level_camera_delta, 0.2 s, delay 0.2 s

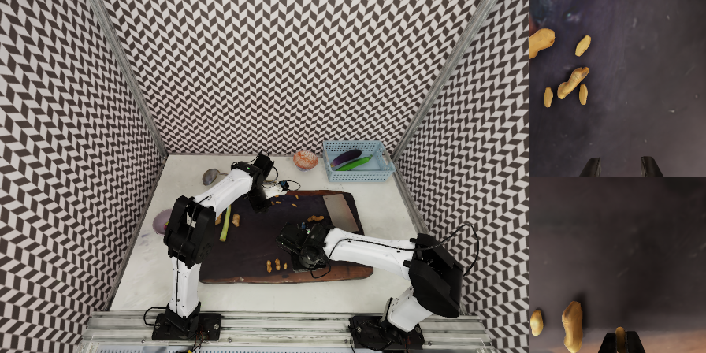R 140 804 278, 3 99 14, 100 -4 8, 8. L -1 763 477, 21 97 12, 39 3 -92, 27. Camera 865, 1 77 63, 100 -1 0

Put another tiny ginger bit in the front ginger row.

R494507501504505504492 L524512530502528498501
